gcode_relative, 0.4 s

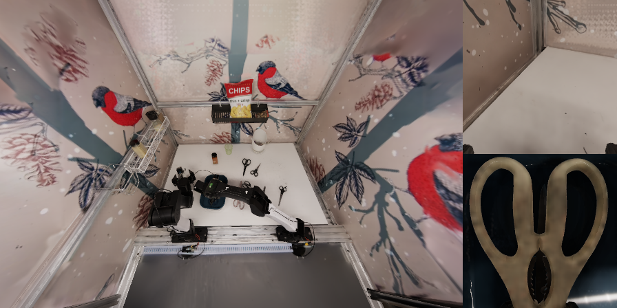R 250 180 35, 41 5 -91, -15 -98 -12, 32. L 354 396 117, 88 43 -20, 43 -90 -3, 86. Camera -120 59 894, 64 0 -77, -1 -100 -1

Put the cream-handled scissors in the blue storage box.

T1 G91 G1 X-0.4 Y-0.2 Z0.1 A-0.2 B-0.2 C0.1 S0.0
